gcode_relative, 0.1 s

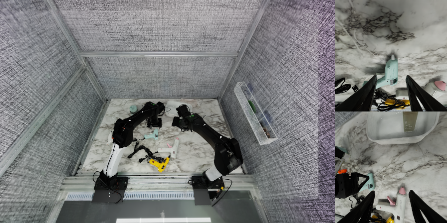R 346 -131 151, 44 22 -87, -16 -93 -32, 67. L 374 43 66, -1 0 -100, -1 -100 0, 62. Camera -125 -48 887, 63 -1 -78, -1 -100 0

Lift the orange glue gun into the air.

T1 G91 G1 X-24.1 Y11.4 Z-3.6 A-0.6 B4.1 C-2.5 S66.9
T2 G91 G1 X0.6 Y20.4 Z9.5 A-0.1 B0.0 C-2.0 S61.5
